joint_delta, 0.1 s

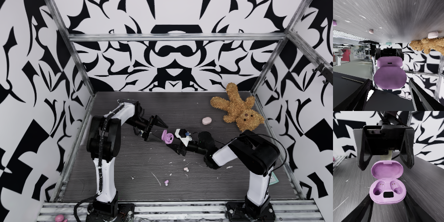R joints 38 112 36 66 -30 -7, 305 39 109, 37 91 -17, 93 -37 3, 57. L joints -12 120 90 -78 70 -69, 316 78 158, -29 -90 -31, 95 -31 1, 81. Camera -115 73 879, 62 -1 -78, -1 -100 1

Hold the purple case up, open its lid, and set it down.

R507428511333600522494 L496511506485514502501
